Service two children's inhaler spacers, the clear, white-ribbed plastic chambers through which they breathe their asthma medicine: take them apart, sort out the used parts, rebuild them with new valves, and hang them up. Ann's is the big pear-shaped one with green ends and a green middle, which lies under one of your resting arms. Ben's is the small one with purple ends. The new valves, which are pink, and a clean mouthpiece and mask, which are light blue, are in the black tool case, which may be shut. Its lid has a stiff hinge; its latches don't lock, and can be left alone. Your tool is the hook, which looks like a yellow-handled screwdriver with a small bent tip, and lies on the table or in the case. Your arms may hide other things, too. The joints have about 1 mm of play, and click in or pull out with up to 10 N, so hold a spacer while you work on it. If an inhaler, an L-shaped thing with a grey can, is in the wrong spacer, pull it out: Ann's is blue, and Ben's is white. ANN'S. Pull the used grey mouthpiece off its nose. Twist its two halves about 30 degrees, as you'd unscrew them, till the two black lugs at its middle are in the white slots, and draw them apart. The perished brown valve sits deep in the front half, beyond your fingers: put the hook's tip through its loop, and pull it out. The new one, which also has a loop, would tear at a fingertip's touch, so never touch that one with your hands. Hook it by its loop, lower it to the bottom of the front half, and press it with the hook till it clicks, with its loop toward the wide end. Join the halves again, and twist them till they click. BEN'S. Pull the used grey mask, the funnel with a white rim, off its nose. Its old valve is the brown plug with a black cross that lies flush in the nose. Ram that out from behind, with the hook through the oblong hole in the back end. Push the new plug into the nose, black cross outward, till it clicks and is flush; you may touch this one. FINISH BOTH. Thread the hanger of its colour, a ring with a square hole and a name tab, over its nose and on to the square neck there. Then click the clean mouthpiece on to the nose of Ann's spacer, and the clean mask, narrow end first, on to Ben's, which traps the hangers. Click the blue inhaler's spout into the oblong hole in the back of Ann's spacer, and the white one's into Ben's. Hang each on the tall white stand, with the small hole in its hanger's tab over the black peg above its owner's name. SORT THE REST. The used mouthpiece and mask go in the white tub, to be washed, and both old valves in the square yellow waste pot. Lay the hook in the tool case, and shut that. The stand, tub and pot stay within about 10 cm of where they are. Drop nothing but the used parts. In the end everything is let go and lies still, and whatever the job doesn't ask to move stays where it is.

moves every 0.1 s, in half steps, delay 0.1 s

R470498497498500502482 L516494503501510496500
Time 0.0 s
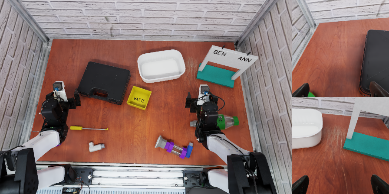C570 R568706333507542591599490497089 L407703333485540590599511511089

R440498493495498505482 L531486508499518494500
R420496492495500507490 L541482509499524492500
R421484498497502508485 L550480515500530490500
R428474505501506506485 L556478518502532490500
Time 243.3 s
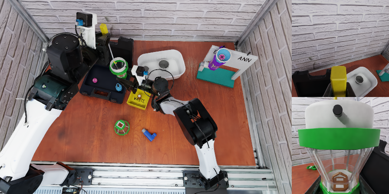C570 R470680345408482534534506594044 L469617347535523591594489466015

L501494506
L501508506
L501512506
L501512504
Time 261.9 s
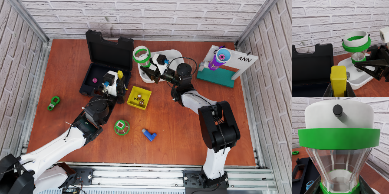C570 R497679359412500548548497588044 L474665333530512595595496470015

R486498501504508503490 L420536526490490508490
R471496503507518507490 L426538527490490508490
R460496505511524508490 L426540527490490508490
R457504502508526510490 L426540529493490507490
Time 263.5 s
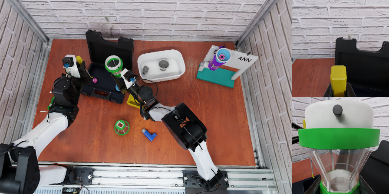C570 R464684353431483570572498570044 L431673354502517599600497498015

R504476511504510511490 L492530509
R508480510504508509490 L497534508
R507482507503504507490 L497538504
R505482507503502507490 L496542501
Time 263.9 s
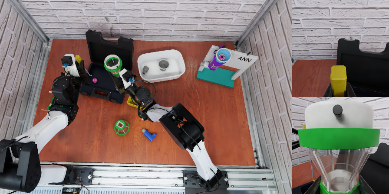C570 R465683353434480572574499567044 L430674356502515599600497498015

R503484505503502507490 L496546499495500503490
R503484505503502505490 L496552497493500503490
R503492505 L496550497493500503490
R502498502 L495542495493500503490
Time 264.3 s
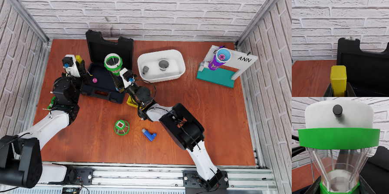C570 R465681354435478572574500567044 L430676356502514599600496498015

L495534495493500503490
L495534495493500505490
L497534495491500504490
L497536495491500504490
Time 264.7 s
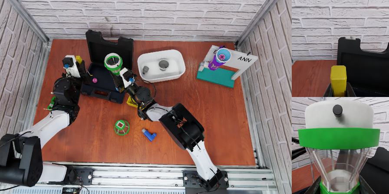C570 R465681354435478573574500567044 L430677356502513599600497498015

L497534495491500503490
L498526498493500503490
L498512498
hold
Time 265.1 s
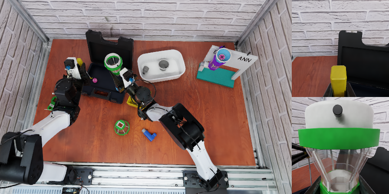C570 R465681354435478573574500567044 L429681355502517599600498499015

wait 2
L502506500
L502514498500498498490
L502518498
L502518500
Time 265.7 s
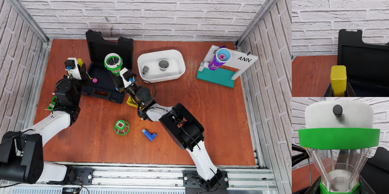C570 R465681354435478573574500567044 L429683355502518598600498498015

L502514502
L504510503
L504506501
hold
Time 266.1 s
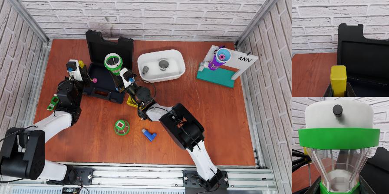C570 R465681354435478573574500567044 L430686355502518598600498499015

L504496501
L502496500
hold
hold
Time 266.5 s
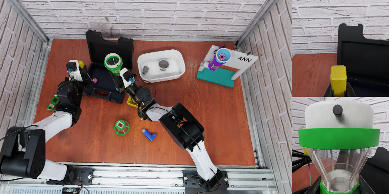C570 R465681354435478573574500567044 L430686355502517598600498498015

hold
hold
L504500501498496498490
L510502500
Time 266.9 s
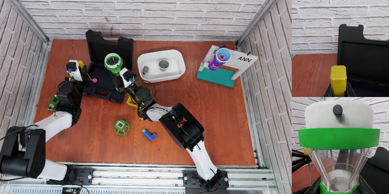C570 R465681354435478573574500567044 L429685355501517599600498499015

L514500501498496500490
L514500501
L512496502
L509494504
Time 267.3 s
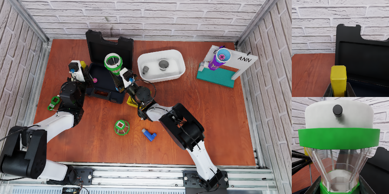C570 R465681354435478573574500567044 L432685355500517599600498500015

L503486505
L501476506
L499460506
L499446504498498500490
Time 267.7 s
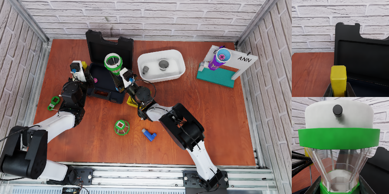C570 R465681354435478573574500567044 L433686355500519598600498501015

L498426502
L498410502506498499490
L500426502506498499490
L500452502
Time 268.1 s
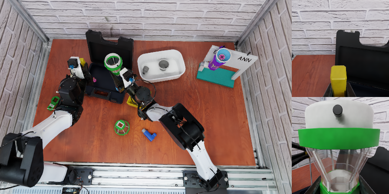C570 R465681354435478573574500567044 L432677355499518598600498502015

L500472500
L500476500
L500470502
L500468502
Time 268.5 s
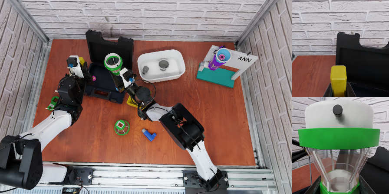C570 R465681354435478573574500567044 L432678355498520598600498502015

L502466502
L500470500506500499490
L500484500
hold
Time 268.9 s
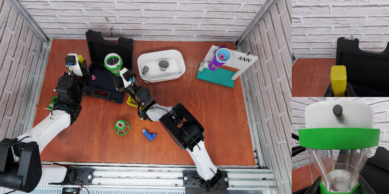C570 R465681354435478573574500567044 L432674355498517599600498502015

L500504500
hold
L500504500
L500504500
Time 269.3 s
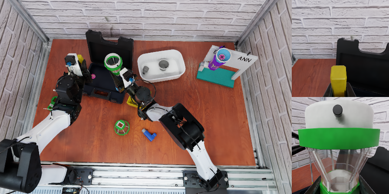C570 R465681354435478573574500567044 L432674355498517599600498502015

hold
hold
hold
hold
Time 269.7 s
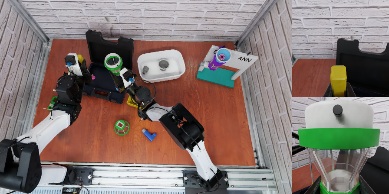C570 R465681354435478573574500567044 L432674355498517599600498502015

hold
hold
hold
hold
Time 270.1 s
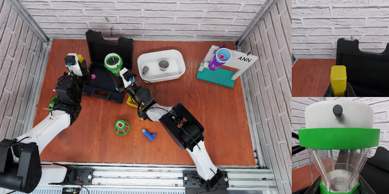C570 R465681354435478573574500567044 L432674355498517599600498502015

hold
hold
hold
hold
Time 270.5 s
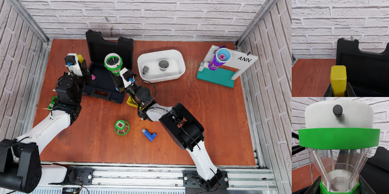C570 R465681354435478573574500567044 L432674355498517599600498502015

hold
hold
hold
hold
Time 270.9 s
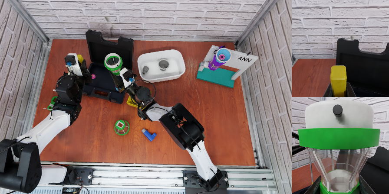C570 R465681354435478573574500567044 L432674355498517599600498502015

hold
hold
hold
hold
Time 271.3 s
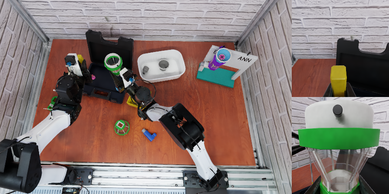C570 R465681354435478573574500567044 L432674355498517599600498502015

hold
hold
hold
hold
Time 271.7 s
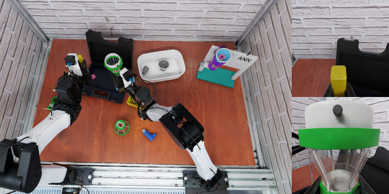C570 R465681354435478573574500567044 L432674355498517599600498502015

hold
hold
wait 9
L506456499498504500490
L513410498496508499490
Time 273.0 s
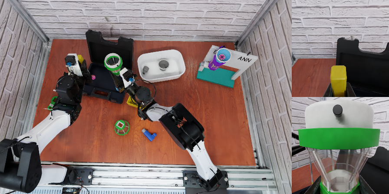C570 R465681354435478573574500567044 L432674355498518598600498502015

L519362497498510498490
L521322494505512497490
L523324488502514498490
L523352484494514499490
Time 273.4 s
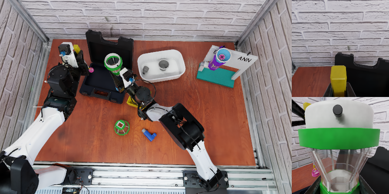C570 R465681354435478573574500567044 L435650357502513599600497498015

L524376482486516501490
L526384480482516501490
L535388476482516501490
L545396478482518501490
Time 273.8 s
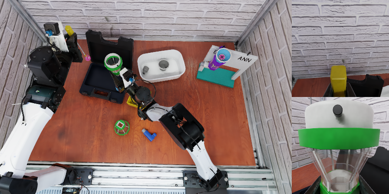C570 R465681354435478573574500567044 L438624356508512599600496492015

L574422483484520501490
L594440484484522501490
L603472482486524499490
L593488480486520499490
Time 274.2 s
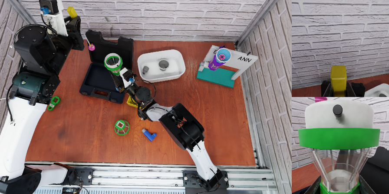C570 R465681354435478573574500567044 L453608355521513597598495479015

L562502481488514500490
L550514485492512499490
L545526486498510498490
L533550488501508496490
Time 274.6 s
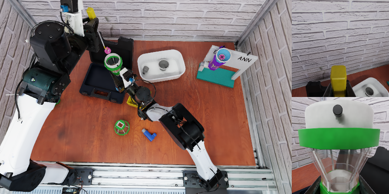C570 R465681354435478573574500567044 L463612353529518594596494472015

L521562487505504495490
L501544482509502494490
L493506481516500491490
L493478481520500489490
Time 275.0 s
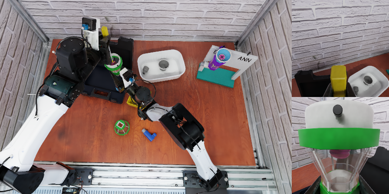C570 R465681354435478573574500567044 L467633353531526591595495469015

L493464482520500489490
L493468484516500493490
L493474484511498494490
L495478485509500496490
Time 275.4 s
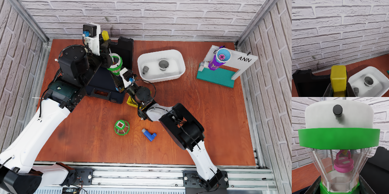C570 R465681354435478573574500567044 L467635353531522592595494469015

L493480484509500496490
L493478484509500496490
L493476482509500496490
L493474482509500496490
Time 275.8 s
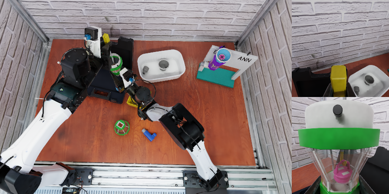C570 R465681354435478573574500567044 L467638353531523592595494469015

L493474484507498495490
L493470484507498495490
L492466486507500495490
L492466486507500495490
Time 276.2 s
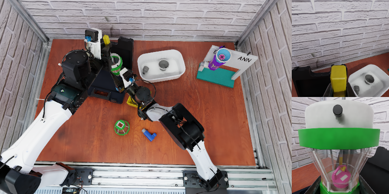C570 R465681354435478573574500567044 L467639352531523592595494469015

L492466486507500495490
L495466485507500495490
L495466485507498495490
L494470487507498497490
L495480493
L498494500
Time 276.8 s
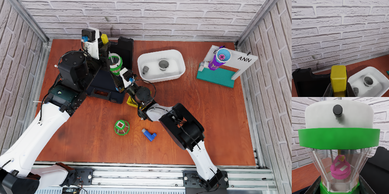C570 R465681354435478573574500567044 L466635350532519593595493469015

hold
L500504502
L500504502
L500504502
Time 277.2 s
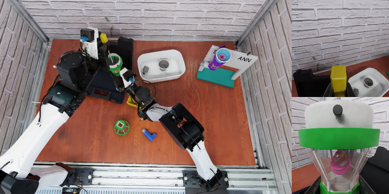C570 R465681354435478573574500567044 L466635350531519593595493470015

L502504502
L502504502
L502504502
L502504502
L500504502
L500504502
L502504502
L500510500
L500518500
L500526500
L500530498
L500524498
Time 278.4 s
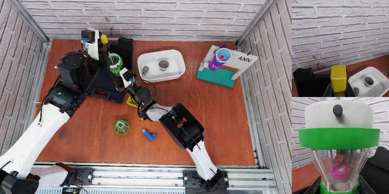C570 R465681354435478573574500567044 L466638350531521593595494470015

L500516498
L500510498
L500512498
L500506498
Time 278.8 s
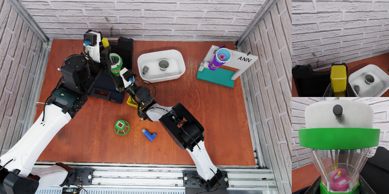C570 R465681354435478573574500567044 L466641350531521593595494470015

hold
L500496498
hold
hold
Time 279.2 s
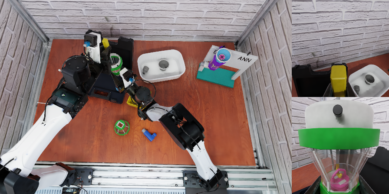C570 R465681354435478573574500567044 L466641351531520593595494470015

hold
hold
L498496498
L498494498
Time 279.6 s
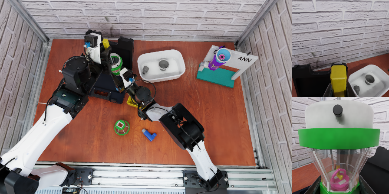C570 R465681354435478573574500567044 L467642351531520593595494470015

L498496498
L498496498
L498496498
L498496498
L498496498
hold
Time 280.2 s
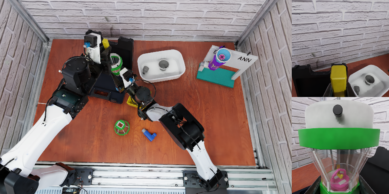C570 R465681354435478573574500567044 L466641350531519593595493470015

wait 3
L502504502
L503506505
L503510507
L503516507
L505522507
L505526507
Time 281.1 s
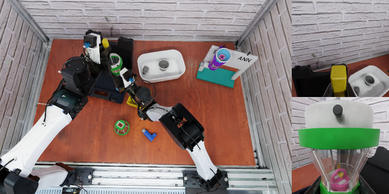C570 R465681354435478573574500567044 L466642350531519593595493470015

L503520507
L503518507
L503518505
L503518505
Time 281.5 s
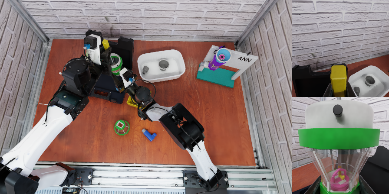C570 R465682354435478573574500567044 L466642350531518593595493470015

L503518505
L503518505
L503516505
L503516505
L503516505
L503516505
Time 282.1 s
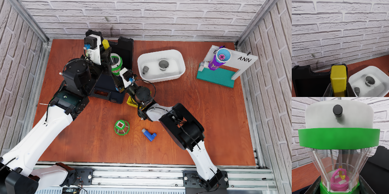C570 R465682354435479573574500567044 L467643351531517594595493470015

R500496500 L504514503
R500492500 L502510500
R500490498 L502508500
R500490498 L500506500
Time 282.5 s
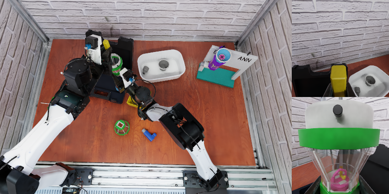C570 R465683354435479573575500567044 L467644351531518593595493470015

R500490498 L502506500
R500490498 L500506500
R500490498 L500506500
R500490498 L500506498
R500490498 L500504498
R500490500 L500506500
R500490500 L500504500
R500490500 L500506498
R500492500
R500492500
R500492500
R500492500 L500492498
R500492500 L498482498
R500492500 L495480495
